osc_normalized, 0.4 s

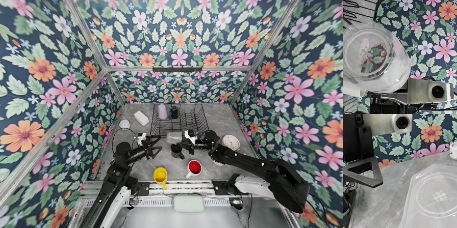R 203 21 215, 9 99 -12, 98 -11 -18, 6. L 190 130 254, 50 -86 -13, 20 -3 98, 94. Camera -48 64 801, 63 0 -77, -1 -100 0

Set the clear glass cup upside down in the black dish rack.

[0.000, 0.000, 0.000, 0.000, 0.004, -0.008, 1.00, 0.000, 0.003, 0.002, 0.008, -0.008, -0.002, -1.00]
